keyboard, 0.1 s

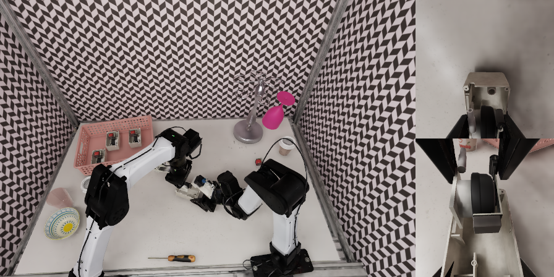R -46 852 431, -82 47 32, 37 -1 93, 56. L -104 785 450, -2 100 1, 33 0 95, 31. Camera 874, 0 76 65, 100 0 0

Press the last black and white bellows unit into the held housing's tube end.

R> x41 L> f4 x31
